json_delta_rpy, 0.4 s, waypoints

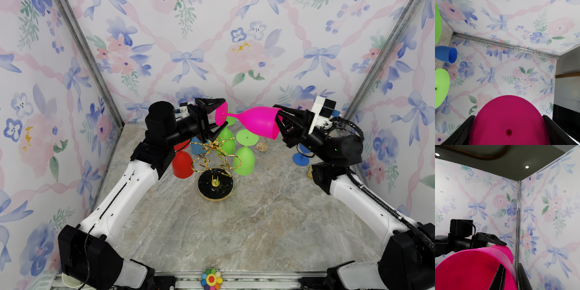R 344 -88 477, 39 80 45, 90 -44 0, 13. L 384 56 431, 54 -84 0, 18 11 98, 73. Camera -110 62 902, 62 1 -78, 1 -100 -1

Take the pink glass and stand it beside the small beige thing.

{"right": {"position": {"x": 2.1, "y": -7.0, "z": -1.4}, "rotation": {"roll": 0.5, "pitch": 0.6, "yaw": -0.6}, "grip": 0.00}, "left": {"position": {"x": -6.9, "y": 5.2, "z": 5.5}, "rotation": {"roll": 0.0, "pitch": -1.6, "yaw": -0.5}, "grip": 1.00}}
